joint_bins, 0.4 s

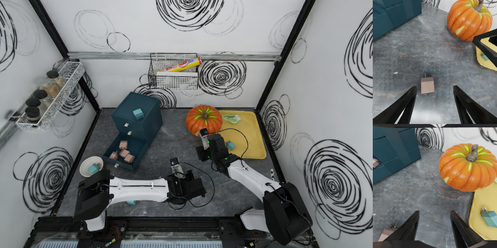R joints 25 75 41 -4 -1 1, 345 -141 141, 70 34 -63, 43 -90 -1, 59. L joints -76 105 72 -39 -47 -85, 211 -39 112, 76 -3 -65, 17 -96 24, 68. Camera -122 -52 887, 64 -1 -77, -1 -100 1

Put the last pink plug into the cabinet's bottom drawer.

119 125 123 127 122 123 169 122 145 144 117 128 116 192
